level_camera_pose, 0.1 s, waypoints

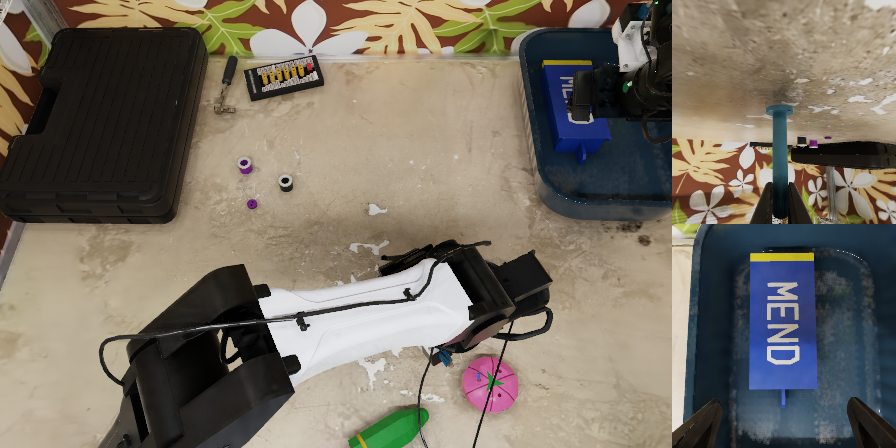R 372 587 504, 3 87 49, 100 0 -5, 92. L 46 629 275, -33 68 65, -88 4 -48, 11. Camera 703, -3 88 48, 100 4 0
R593647376503587549600500495092 L511657319467568565412504452011

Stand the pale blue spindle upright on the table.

R593647376503587550600500495092 L510656319465566566412501452005
